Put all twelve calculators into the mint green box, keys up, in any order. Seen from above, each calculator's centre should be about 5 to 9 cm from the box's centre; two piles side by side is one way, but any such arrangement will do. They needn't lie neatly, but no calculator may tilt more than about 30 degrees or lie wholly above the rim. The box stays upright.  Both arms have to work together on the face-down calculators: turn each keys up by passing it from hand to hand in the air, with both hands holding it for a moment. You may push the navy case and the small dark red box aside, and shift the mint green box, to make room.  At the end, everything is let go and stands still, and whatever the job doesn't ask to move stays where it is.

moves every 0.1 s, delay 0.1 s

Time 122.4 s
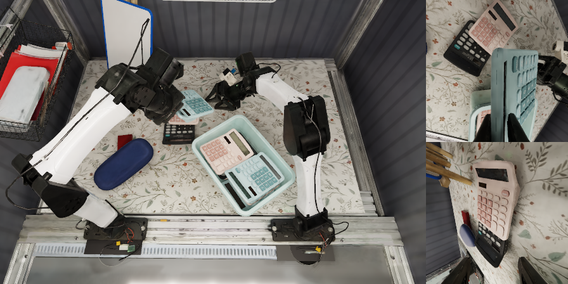C563 R497693389421561500561579499048 L475652353519589541570458558015

R480515484485498507500 L549503464510500497490
R488507487488498505500 L560510480517499492490
R495506489490499503500 L567514490520497487490
R499508488489499501500 L562515499521495484490
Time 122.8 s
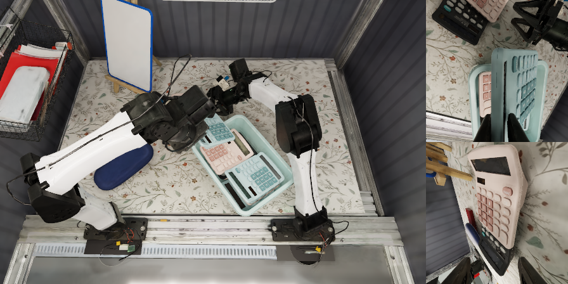C563 R491697388417555495556583494048 L492657336523588542576457549015

R500509488489499500500 L557514504519494482490
R500510487489499500500 L539511510515493485490
R500510487489498500500 L525507512512493488490
R501509488490499500500 L513497513509493490490
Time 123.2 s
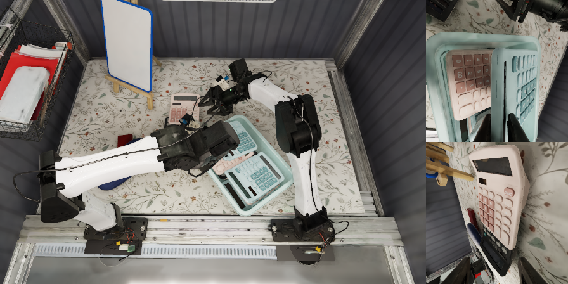C563 R491697388416554494555583493048 L507666332532580551571444543015

R501506490492499499500 L507492511508494492490
R501501493495499500500 L505489509506495494490
R501500496 L502491507505496496490
L501492505505496497490
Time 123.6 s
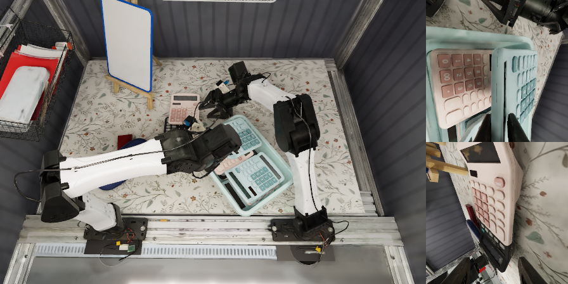C563 R491699385416554489555583487048 L509667333535577554568440542015

L500492505505496497490
L500494504504497498490
L499496503502498498490
L498497502
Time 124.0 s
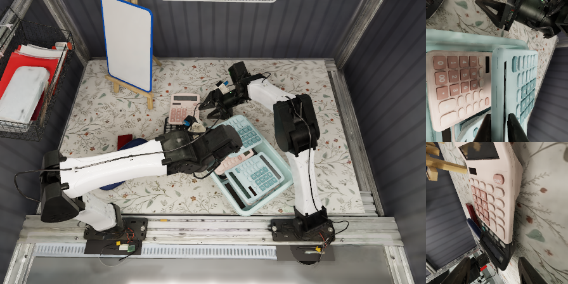C563 R491699385416553488555583486048 L510666334535574557565437542015

L499498500
L499497500
L499497500
L499497499
L499497500
